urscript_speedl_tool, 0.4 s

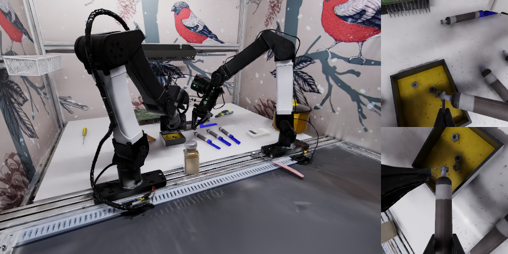R 18 316 808, -49 83 -29, 35 48 80, 18. L -63 324 797, 5 64 77, 100 -8 0, 3. Camera 390, 0 37 93, 100 0 0

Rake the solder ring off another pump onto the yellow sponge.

speedl(in_tool([0.000, 0.000, 0.001, 0.00, 0.00, 0.00]), a=5) # right
rq_move(255) # right
speedl(in_tool([0.001, 0.001, 0.005, 0.00, 0.00, 0.00]), a=5) # left
rq_move(255) # left
